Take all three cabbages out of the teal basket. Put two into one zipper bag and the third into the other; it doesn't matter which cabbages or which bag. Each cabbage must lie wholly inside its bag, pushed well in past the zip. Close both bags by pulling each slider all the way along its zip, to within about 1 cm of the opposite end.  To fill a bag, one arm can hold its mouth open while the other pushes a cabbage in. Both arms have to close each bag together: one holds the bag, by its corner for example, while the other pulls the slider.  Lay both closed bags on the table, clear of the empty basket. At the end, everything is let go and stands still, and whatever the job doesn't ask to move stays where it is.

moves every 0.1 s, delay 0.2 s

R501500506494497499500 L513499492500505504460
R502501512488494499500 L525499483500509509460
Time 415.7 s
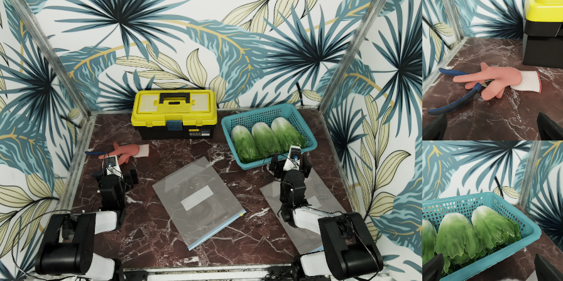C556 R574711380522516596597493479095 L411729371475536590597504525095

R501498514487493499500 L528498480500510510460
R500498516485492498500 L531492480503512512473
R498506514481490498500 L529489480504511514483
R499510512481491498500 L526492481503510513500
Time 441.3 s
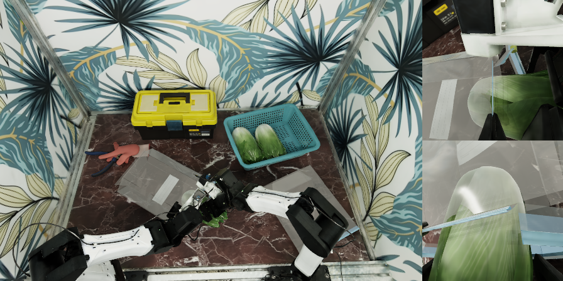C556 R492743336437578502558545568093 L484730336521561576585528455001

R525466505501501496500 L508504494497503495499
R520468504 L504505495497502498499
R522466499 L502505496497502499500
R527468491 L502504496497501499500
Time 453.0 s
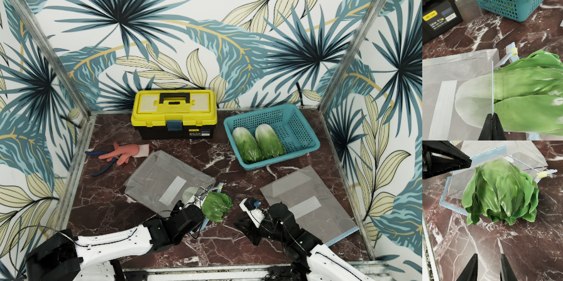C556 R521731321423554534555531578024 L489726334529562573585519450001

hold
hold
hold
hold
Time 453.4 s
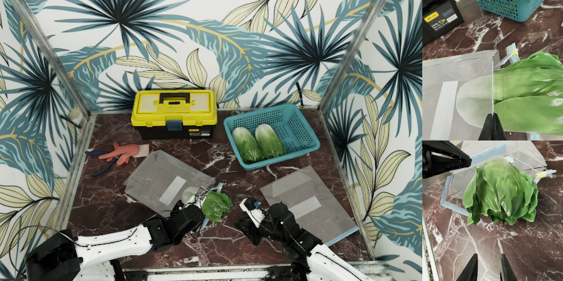C556 R521731321423554534555531578024 L489726335528562573584520450001

hold
R495496507502500501500
R491494514503501502500
R486491520505501503500
R484488523507502504500
R482487524509503505500
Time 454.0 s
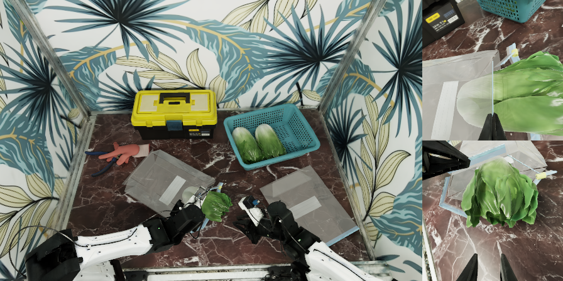C556 R520731323423554534555531577024 L488726335528561574584521451001

R482488524510503506500
R480490522510503506500
R479493521510504507500
R484491515508503506500
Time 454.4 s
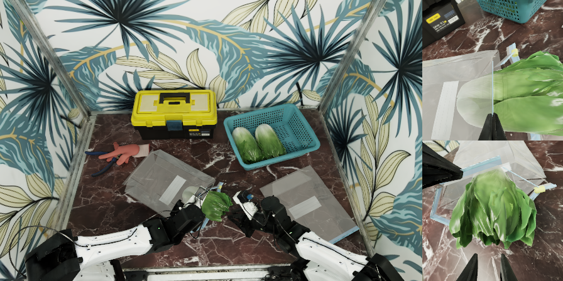C556 R515732329422552536556528578024 L489725335528561574585521451001

R485490515508504506500
R486489514508504506500
R485494513507503505500
R490494510505503505500
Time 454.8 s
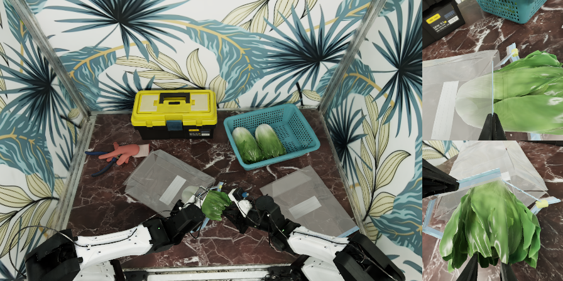C556 R510732332421547540556526579024 L489725335528561574585521451001

R491492509505503505500
R491492508505503505500
R490495508504502504500
R491497508504502504500
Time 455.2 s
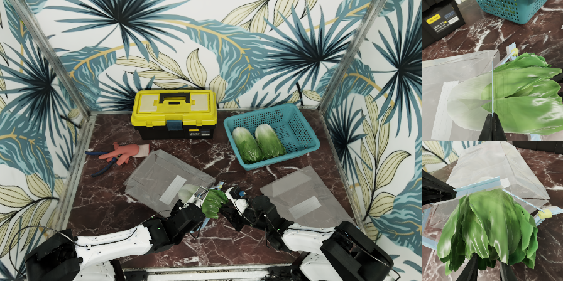C556 R508732335421544542556525579024 L489725335528561574585520451001

R491496508504503504500
R492494506504503504500
R493491505504502504500 L500502499
R496491504503502503500 L500502499
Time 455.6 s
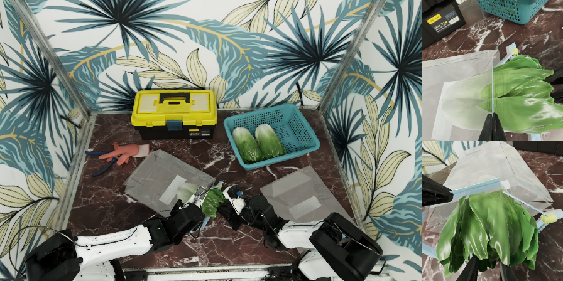C556 R506733336420543543556525579024 L489725335528561574585521451001

R496492503503502503500 L500502499
R496493503502502503500
R496493502502501503500
R497494502502501502500
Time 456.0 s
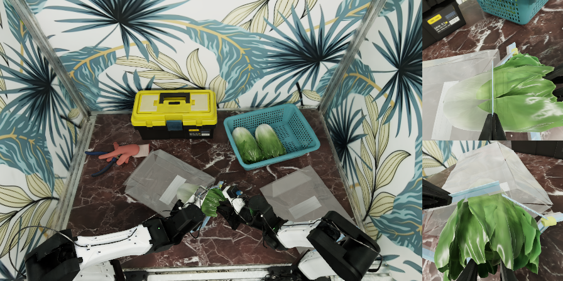C556 R505733336420542544556524579024 L488725335528561574585521451001

R498494501 L500502499
R498495501 L500502499
R498496501 L500502499
R499496501 L500502499
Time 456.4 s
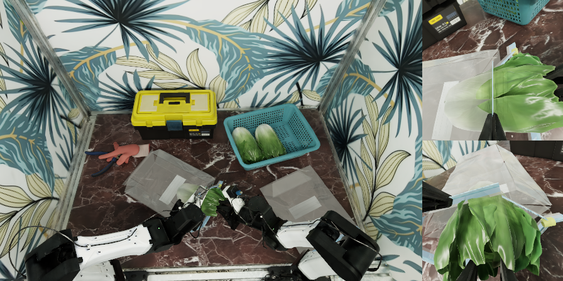C556 R505732337421541545557524578024 L488725335528560575585521452001

R499497501 L500502499
R499497500 L500503499
R499497500 L500503498
R499498500 L500503498
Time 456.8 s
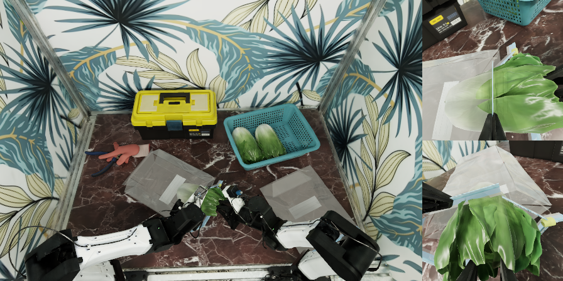C556 R505732337421540546557524578024 L488725336528560575585521452001

R499498500 L500503498
R499498500 L500503499
R499498500 L500503499
R499498500 L500503498
R499498500 L500503498
R499498500 L500503498
R499498500 L500503499
L500502498
L500503498
L500502499
L500502499
R494503503502500502500 L500502499
R488508506503500504500 L500502499
R483511510504501505500 L500502498
R481508514505503506500 L503500499
R479501518507504507500 L504497500
R477497521508504508500 L507495500501501497500
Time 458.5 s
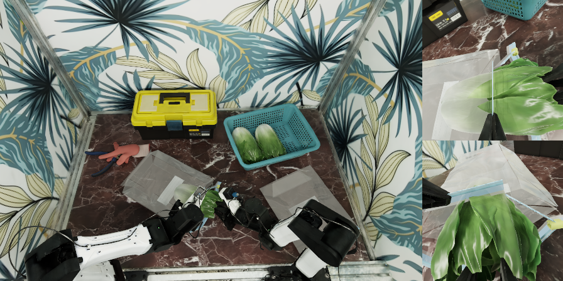C556 R500737337419538545555524580024 L486726335525562574585523452001

R475493523509504509500 L510494499501503496500
R474490525510504509500 L513494497500504495500
R478493522507504508500 L509494499501502496500
R485504518503505504500 L501496502
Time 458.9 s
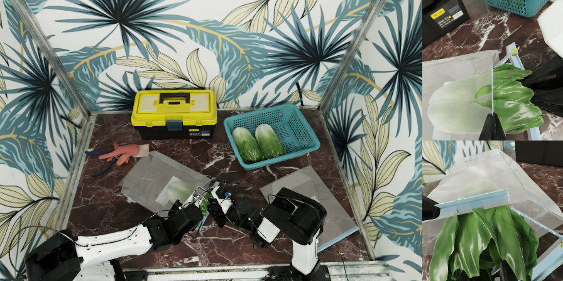C556 R491736343416526548553521582024 L488726335528562574584521451001

R490512516500506502500 L496497505502497501500
R490512516499506501500 L495497505502497501500
R492509515499506502500 L496498504
R496507512498505501500 L497498503
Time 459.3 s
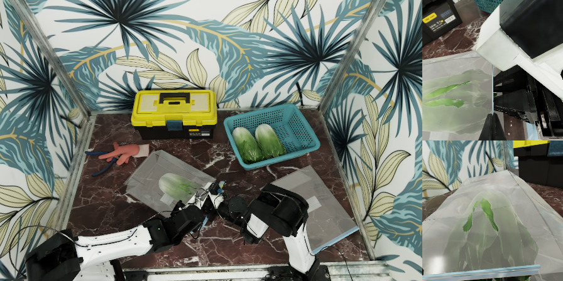C556 R484736347415518550553519583024 L489726334529561573584520450001

R497506511498505501500 L498498502
R497507510497505501500
R496507511498505501500
R496507511498504501500 L502499499
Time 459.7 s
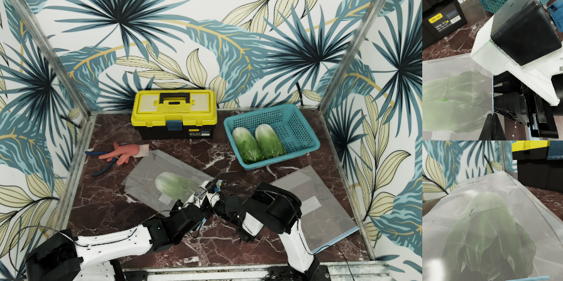C556 R482736349416516551554519582024 L488726336527561575585521452001

R496506511498504501500 L504499498
R496506511498504501500 L506498497499503498500
R498506510497504501500 L507498496499503498500
R500506508497504500500 L509498496498504497500
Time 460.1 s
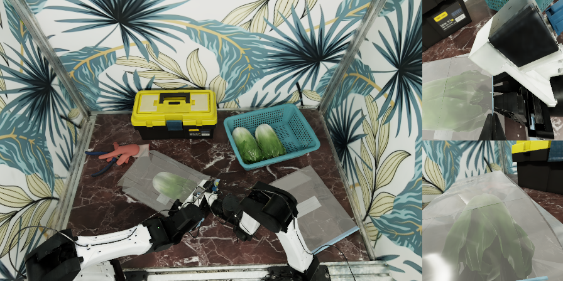C556 R480736350416514552554518582024 L486726336523560576586524455001

R502506507497504500500 L510498495498504497500
R502506507497504500500 L510498495498504497500
R502506507497504500500 L510498495498504497500
R502506507497504500500 L510498495498505497500
R502506507497504500500 L511498495498505497500
R502506507497504500500 L511498495498505497500
R502505507497504500500 L511498495498505497500
R502506507497504500500 L510498495498505497500
R513505497495502498500 L511498495498505497500
R524504486494501496500 L511498495498505497500
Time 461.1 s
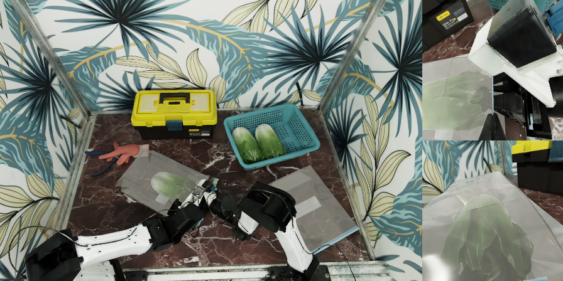C556 R479736351416514552554518582024 L485726337523561576586524455001

R528504483494500496500 L510498495499505497500
R533502479494499495500 L506497498
R535503477493497494500 L498498502
R533505479493497494500 L494499504501497501500
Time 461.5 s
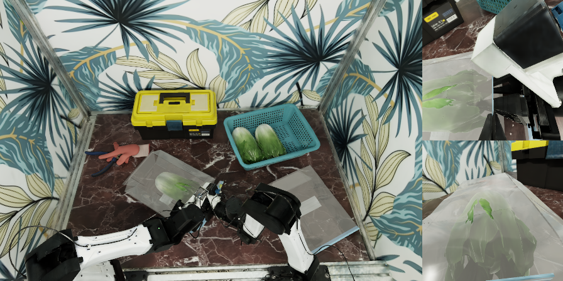C556 R484735346416516551554519582024 L490726334530562573583520449001

R533507483491498492500 L493499505502496501500
R532511485489499489500 L492499505502495502500
R535512486488500487500 L492499505502496502500
R536514487486500486500 L492500504501496502500
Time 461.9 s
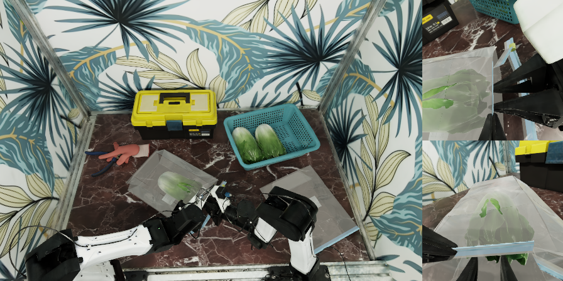C556 R492730341414517548550520584024 L490725334532562572583519447001

R537527489482501482500 L493500504502496502499
R537537489478502478500 L494499503502497502499
R536541489476502477500 L495499503501498501499
R536544488475503476500 L497499502
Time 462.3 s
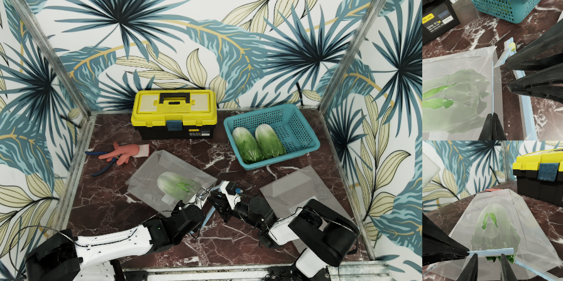C556 R500717341414516549551518584024 L490726334530562573584519449001

R540542497473504477540
R543537505473505478540
R544535508473506479540
R540536509473505481531
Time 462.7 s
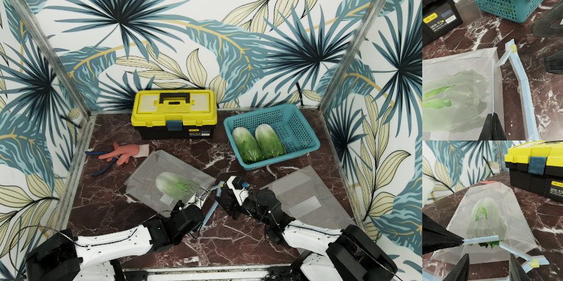C556 R507715343418527550555519581052 L489726334529562573584520450001

R537537509473504484522
R537535513474504486507
R528535505477503488500
R527533504477503490500
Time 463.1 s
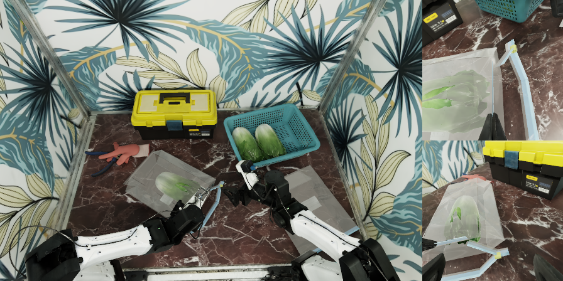C556 R516712353425539553564520575093 L489726334529562573584520450001

R528530507478503491500
R533524515478505491500
R527525508480504492500
R526526505479504493500
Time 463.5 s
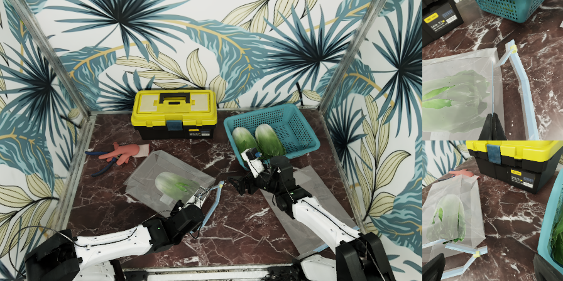C556 R524710365431548554569522569093 L489726335529562573584520450001

R527528506477504493500
R533526514476506493500
R526526506479505494500
R526529503478505495500
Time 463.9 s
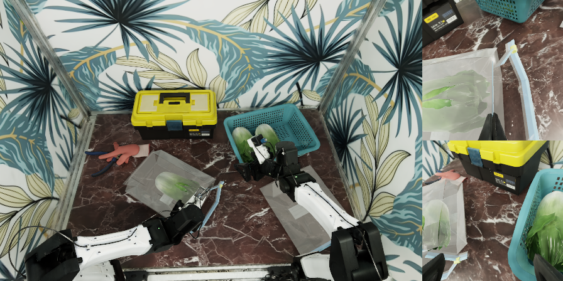C556 R529708373435552555573522565093 L489726335529562573584520450001

R527532504477505495500
R533531514477507495500
R527530505479505496500
R526533502479505496500
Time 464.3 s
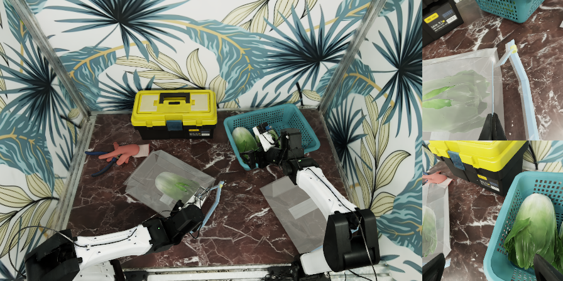C556 R535707383440557555577523560093 L489726335529562573584520450001

R527535504478505496500
R532536512478506496500
R527535504479505497500
R527538501479505497500
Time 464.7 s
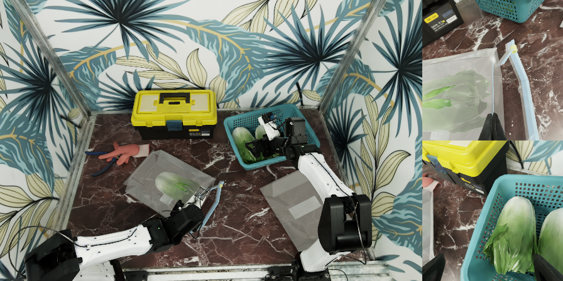C556 R541707393444561556580523555093 L489726335529561573584520450001

R527539502478505497500
R532540511478507496500
R527539501479506497500
R527541499479506497500
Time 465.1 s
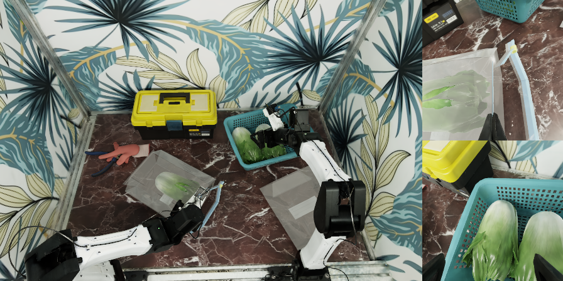C556 R547709403447565555583523551093 L489726335529561573584520450001

R528541500478506497500
R529539504479506497500
R530541503478507497500
R528542497477507497500
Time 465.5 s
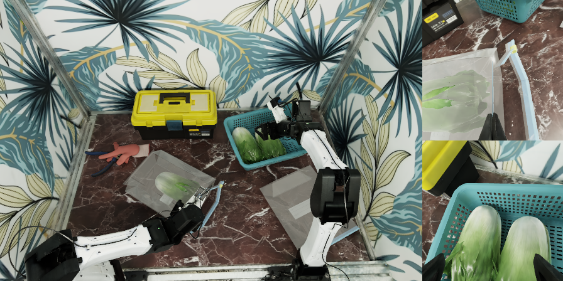C556 R554711414452568555586523546093 L489725335529561573584520450001

R525541495478506498500
R521539488479505498500
R519539485479505499500
R518538484479505499500
